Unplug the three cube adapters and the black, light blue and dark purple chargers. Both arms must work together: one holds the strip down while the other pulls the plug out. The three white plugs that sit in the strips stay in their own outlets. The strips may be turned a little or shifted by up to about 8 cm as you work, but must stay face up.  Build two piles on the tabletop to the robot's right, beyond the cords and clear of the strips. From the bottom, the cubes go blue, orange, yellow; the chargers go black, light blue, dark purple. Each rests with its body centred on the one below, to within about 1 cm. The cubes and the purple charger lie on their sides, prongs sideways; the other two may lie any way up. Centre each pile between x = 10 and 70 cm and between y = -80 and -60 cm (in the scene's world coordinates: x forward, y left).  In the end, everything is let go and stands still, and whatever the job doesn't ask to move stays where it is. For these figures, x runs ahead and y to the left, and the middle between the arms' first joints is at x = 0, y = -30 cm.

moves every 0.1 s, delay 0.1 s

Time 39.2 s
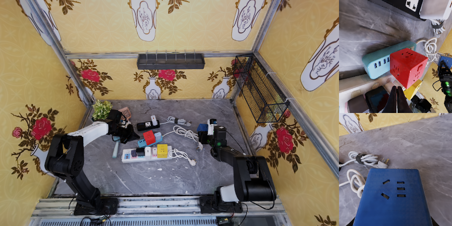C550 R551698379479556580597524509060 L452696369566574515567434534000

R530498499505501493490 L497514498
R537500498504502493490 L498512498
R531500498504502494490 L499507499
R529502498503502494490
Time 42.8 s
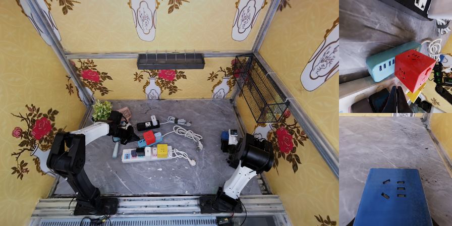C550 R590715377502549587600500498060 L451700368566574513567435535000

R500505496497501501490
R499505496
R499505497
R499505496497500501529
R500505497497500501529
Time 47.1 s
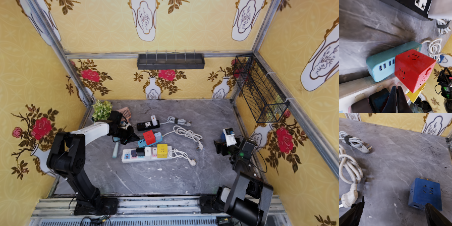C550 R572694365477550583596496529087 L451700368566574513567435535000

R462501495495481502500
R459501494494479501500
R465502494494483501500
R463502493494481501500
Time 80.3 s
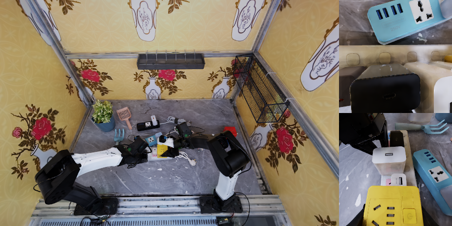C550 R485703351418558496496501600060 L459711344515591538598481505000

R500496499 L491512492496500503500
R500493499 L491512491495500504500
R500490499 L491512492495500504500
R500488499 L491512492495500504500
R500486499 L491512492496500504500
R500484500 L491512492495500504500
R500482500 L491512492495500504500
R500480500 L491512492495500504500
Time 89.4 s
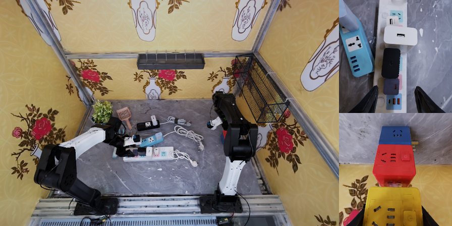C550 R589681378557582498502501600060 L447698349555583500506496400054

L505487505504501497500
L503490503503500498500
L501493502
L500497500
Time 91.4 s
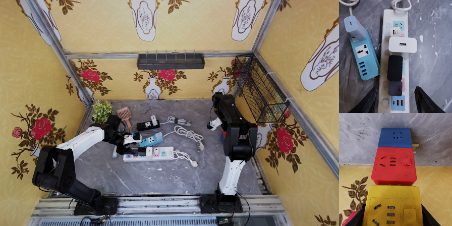C550 R589683378557582498501501600075 L449694350558581503506499400054

R499508501
R499507501
R499505500
R499502501
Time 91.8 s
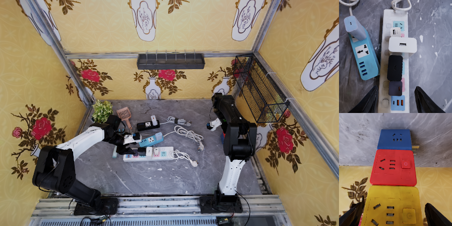C550 R589684378557582498501502600087 L449694350558581503506499400054

hold
hold
hold
R489495500
R478490500
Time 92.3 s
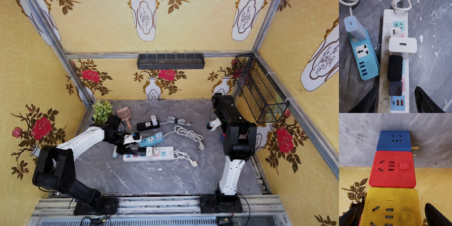C550 R589685378557582498502501600087 L449694350558581503506499400054

R466485497501502501500
R457481496502503502500
R466484494501504502500
R467490487501510504500
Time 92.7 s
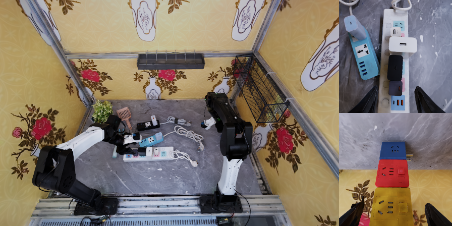C550 R579682379556583499502499600087 L449694350558581503506499400054

R466496481501515505500
R471497483501513505500
R466498481503515506500
R465499479505519508500
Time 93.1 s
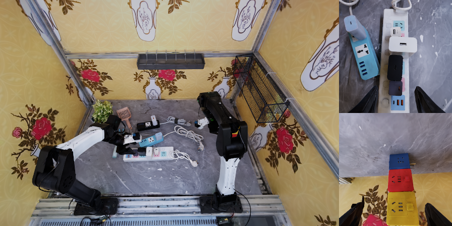C550 R569681375552585495513498599087 L449694350558581503506499400054

R471499482504517507500
R467500479504518507500
R464500476505520508500
R470500478504517507500
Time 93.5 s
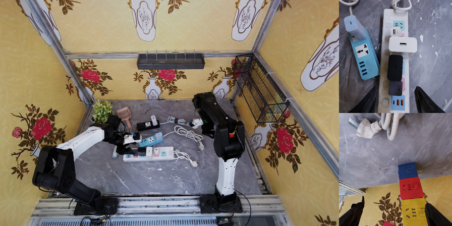C550 R560683371545589491529495595087 L449694350558581503506499400054

R467499476505518508500
R465496475506521509500
R470493479506517508500
R466493479507518509500
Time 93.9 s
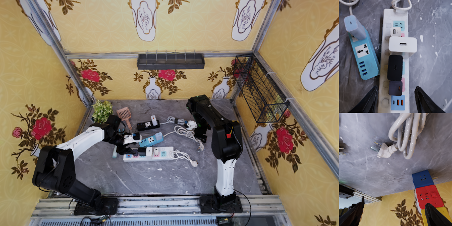C550 R550687365537592486546495589087 L449694350558581503506499400054

R464494477508520509500
R469494481507517508500
R465495483508519509500
R462496484509521510500
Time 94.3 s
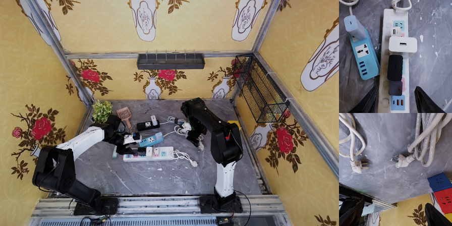C550 R541688359530594485560494580087 L449694350558581503506499400054

R468496486508518508500
R463496489509518510488
R459496492510521511488
R465495494509518509494
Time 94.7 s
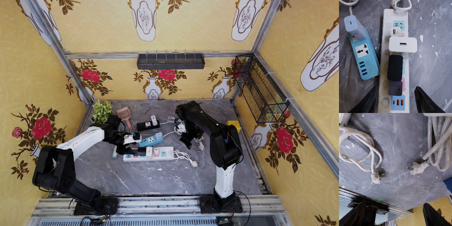C550 R531689355521597485573494568079 L449694350558581503506499400054

R460495496509518510483
R457496498509520511483
R463496498508518510491
R460497498508519510483
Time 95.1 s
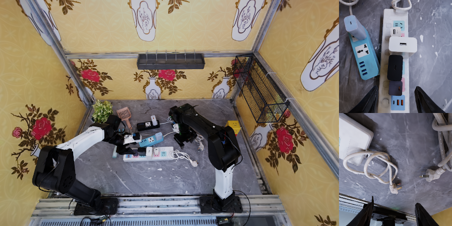C550 R520691353512599488584496555060 L449694350558581503506499400054

R457497499508520510483
R461496500508517509491
R458498500508518510483
R456500501508520511483
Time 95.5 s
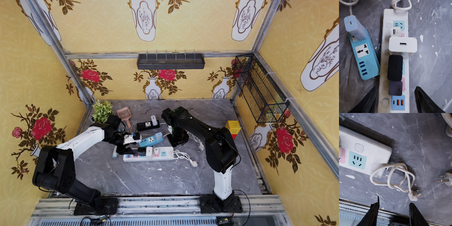C550 R509692352504600493592499540039 L449694350558581503506499400054

R462500502507518510491
R463500501506517509484
R466500503505516508484
R468501502505514508491
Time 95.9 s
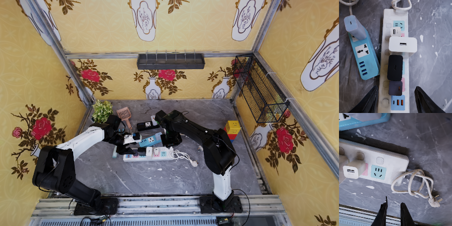C550 R498693351496600498597504525015 L449694350558581503506499400054

R471501503505512507500
R478499503504509506500
R482499503504508505490
R484500503503506504490
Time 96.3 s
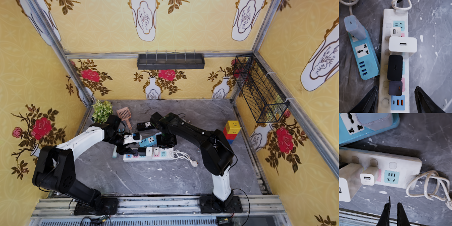C550 R492694350492600502599508514006 L449694350558581503506499400054

R484500502503505504500
R484500501503505504500
R484499502503505504500
R484499502503504504500
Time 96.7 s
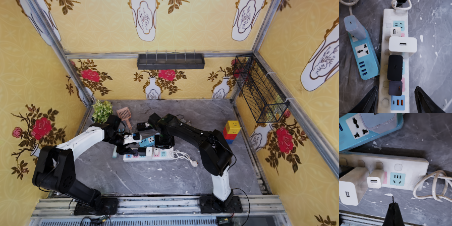C550 R489694350490599503599510508000 L449694350558581503506499400054

R486500502503503503500
R489499502503502502500
R492497502503501502500
R493496503503500502500
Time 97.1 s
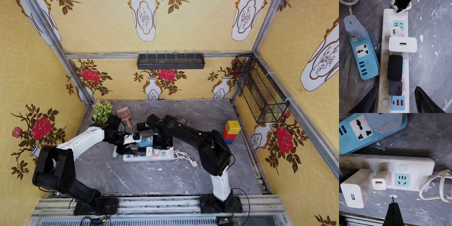C550 R486695350488599504599511505000 L449694350558581503506499400054

R494497503503500502500
R494497503503500502500
R495497503
R497497502
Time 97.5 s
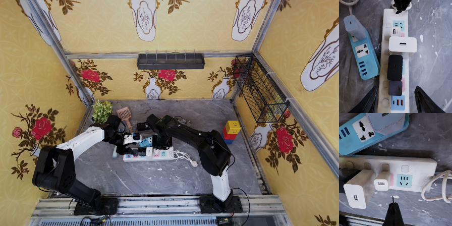C550 R485695350487599505599512505000 L449694350558581503506499400054

R499497502
R500497501
R500498501
R500498501
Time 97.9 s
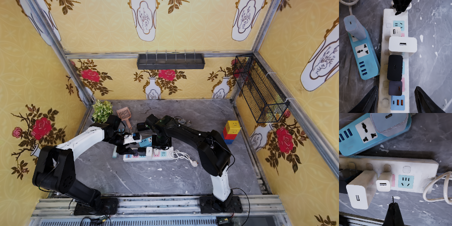C550 R485695351487599506599513505000 L449694350558581503506499400054

R500498500
R500498500
R500498500
R500498500
R500498500
R500498500
R500498500
R501506501 L505503501500501500500
R501514502500502500500 L509506502
R502525502 L513511502500502500500
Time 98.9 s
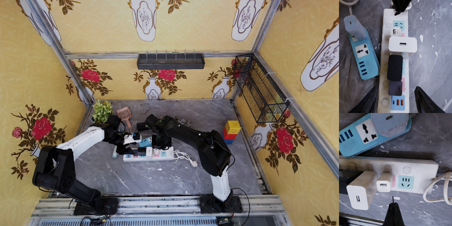C550 R485695351487599506599513505000 L449694350558581503506499400054

R502533503500503500500 L516516503500503500500
R501527504 L513514504
R499527505 L513514505
R497527506 L512514506
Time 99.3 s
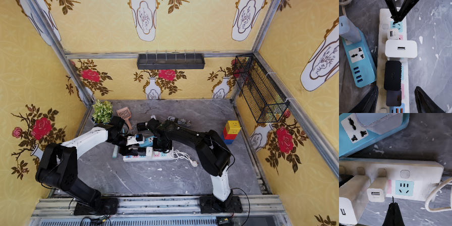C550 R485702350486599507599513503000 L452698350558581500504498400054

R499527504 L511513505
R502528502 L511515505
R502525502 L510514505
R503522501 L509512504
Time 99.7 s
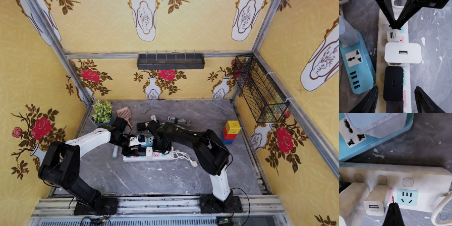C550 R484706351485599508599515503000 L455701350558581500503498400054

R503522500 L508511504
R504521499498501498500 L508509505
R505522499498501498500 L508510504
R505520499498501497500 L507508503
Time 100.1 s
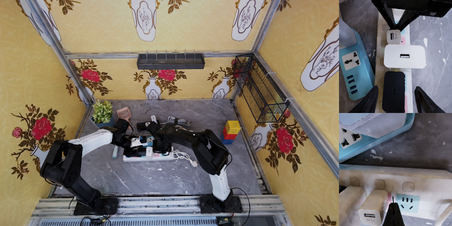C550 R484709351485598509599515503000 L456703350558581501504499400054

R506520498498501497500 L505507503
R506520498498501497500 L504505503
R506519498498501498500 L503505503
R505516498498500498500 L503505502
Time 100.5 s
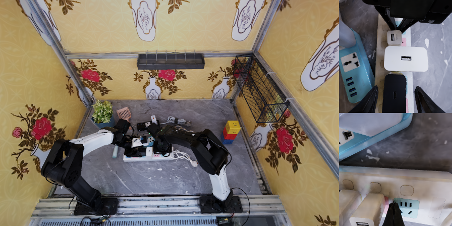C550 R485711351485598509599515503000 L457704350558581501504499400054

R504514499498500498500 L503505502
R504514499498500498500 L502504502
R504514499498500498500 L501502501
R504514499498501498500
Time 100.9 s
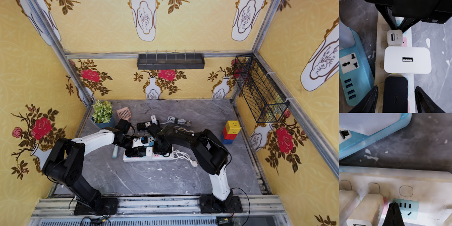C550 R485712351485598509599515503000 L458705351558581501504499400054

R504513499498501498500
R504513499498500498500
R504513499498500498500
R503513498498500498500
R503513498498500498500
R503513498498500498500
R504513499498501498500
R504513499498501498500
R504513499498501498500 L500500500500501500460
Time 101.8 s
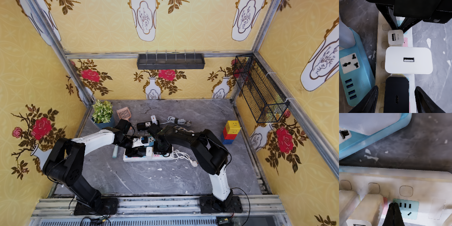C550 R485712351485598509599515503000 L458705351558581501504499400054

R504513499498500498500 L500500500500501500460
R504513499498500498500 L500500500500501500466
R504513498498500498500 L500500500500500500473
R503513498498500498500 L500500500500500500473
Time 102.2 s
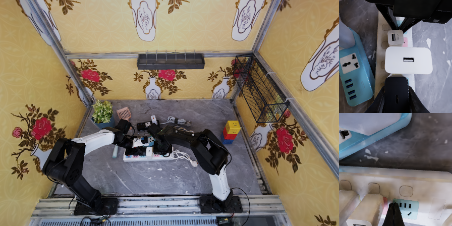C550 R485712351485598509599515503000 L458705351558581501503499400028

R503513498498500498500 L500500500500500500473
R504513499498500498500 L500496500
R504513499498501498500 L500493500
R504513498498500498500 L500490500
R503513498498500498500 L501488502
R503513499498500498500 L501486502
R504513499498501498500 L501484502
R504513498497501497500 L501482502
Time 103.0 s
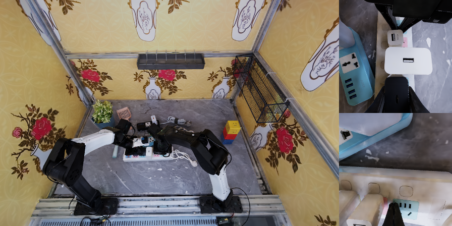C550 R485712351485598509599515503000 L457705351557582501503499400028

R505513498497500497500 L502481502
R506513497497500497500 L503478503
R506513498498500496500 L503475504502500498490
R506513497498500496500 L503470504503500497490
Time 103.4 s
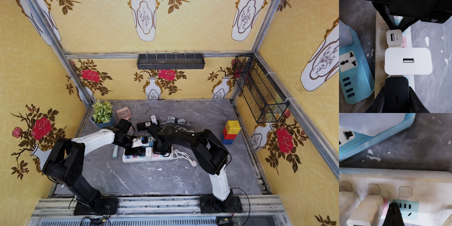C550 R484712351483598509599516503000 L457705350556583500504497400028

R507513497497500496500 L504466504503500497490
R508514497497501495500 L505468504503501496490
R509514496497501495500 L505469503503501495490
R509515495497500495500 L506471503503501494490
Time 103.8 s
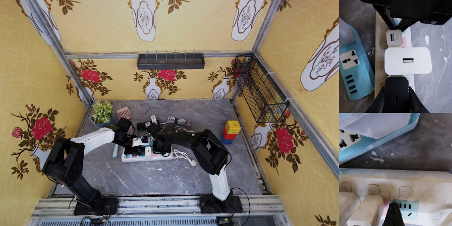C550 R483711352482598510598518503000 L456704351554584499503497400028

R510515495497500494500 L507471503503500494490
R510515495497500494500 L508471502503500494490
R511515495497501494500 L507472503503500494490
R511516495496501494500 L507473503503500493490
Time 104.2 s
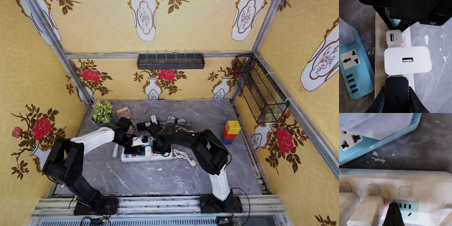C550 R483711352481598510598518503000 L456703351553585499503496400028

R512517495496501494500 L507477503504500493490
R510514495497500494500 L507487502503501495490
R510513494497500495500 L504507500
R510513494497500495500 L503516499496500500490
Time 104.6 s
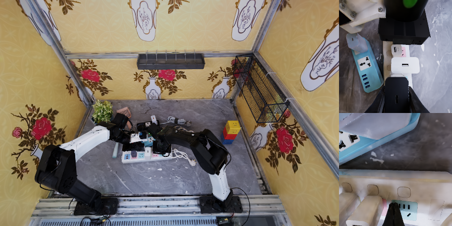C550 R483712352482598510598518503000 L457692351557582504504502400028

R510513495497500495500 L503515499497500500490
R510513494497500495500 L503512500
R509513494497500495500 L503508500
R509513494497500495500 L503507500
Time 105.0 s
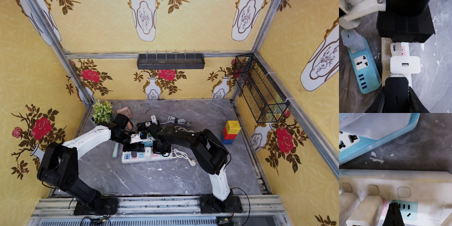C550 R483712352482598510598518503000 L457695351557582502504499400028

R510513494497500495500 L503506500
R510513495496500495500 L502504500
R509513494496500495500 L502501500
R509513494496500495500 L502500500
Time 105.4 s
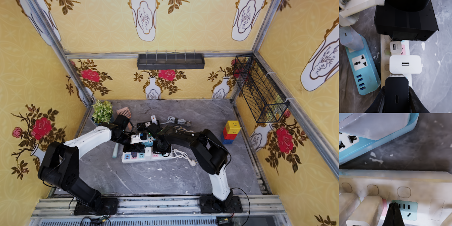C550 R483712352483598510598517503000 L457696351557582501504499400028

R509513494496500495500 L502500500
R509513494496500495500 L502499500
R509513494496500495500 L502499500
R509513494496500495500
R508513494496500495500
R508513494496500495500
R508513494496500495500
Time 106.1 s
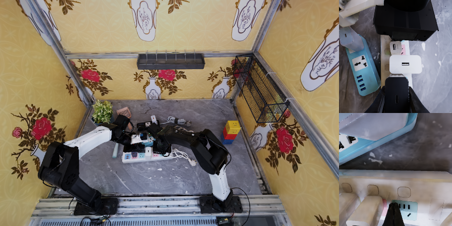C550 R484712352483598510599517503000 L457696351557582502504499400028

R508513494496500496500
R508513494496500496500
R507513494496500496500
R507505494496500496500 L498492500
R507497495496500496500 L497485500
R506484496497500496500 L495473500
R504472497497500496500 L492463500
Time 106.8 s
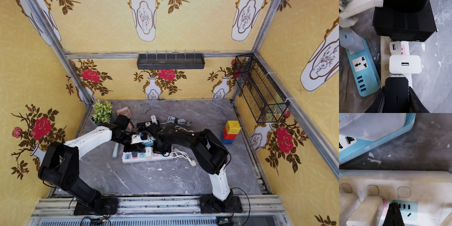C550 R484712352484598509599516502000 L458695351558582501503499400028

R502461498500499498514 L489459499498499500490
R498452501503498501506 L485462496495497501490
R499451497508495502508 L483471493490493502490
R498449492513492504500 L484479494486490501490
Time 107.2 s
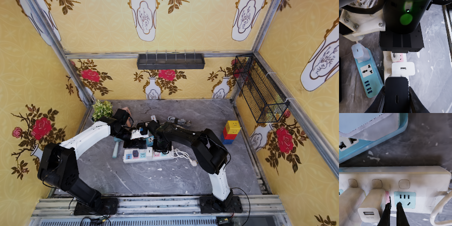C550 R485707352488599508599512502008 L461685352562578499501497400028

R496448488519489505516 L485486495481486500490
R494452483523486506511 L486493498477483500490
R490456481526484506517 L488498502474480501490
R488457484527484508512 L489501501472480501490
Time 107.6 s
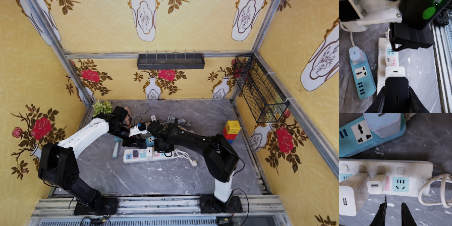C550 R487697348486597521599512512024 L461680350568573492507483402028

R489456493528486509517 L492500497472481500490
R491455498529487510511 L491498496471481499490
R486453499530487510516 L491498496471481499490
R481452498530487510511 L491498497471481499490
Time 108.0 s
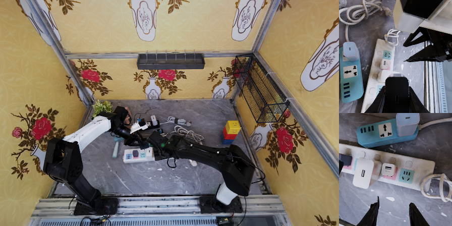C550 R486691342478590538595511530046 L463680350574566486518460410028

R474451500530487510516 L491498497471481499490
R471452501529488511510 L491499497471482500490
R477458504523492510505 L489502497476486502490
R479459504520493510509 L489504496478487502490
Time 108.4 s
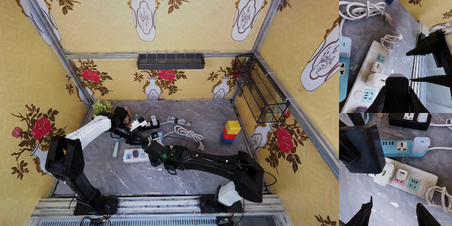C550 R481685339467578554589506546063 L465678350581556482526440425028

R481459504518494510509 L489505496480488503490
R481460501517494509505 L488505496481489503490
R482461500515494509500 L488506498484490504490
R486464501512496509500 L487507499487492504490
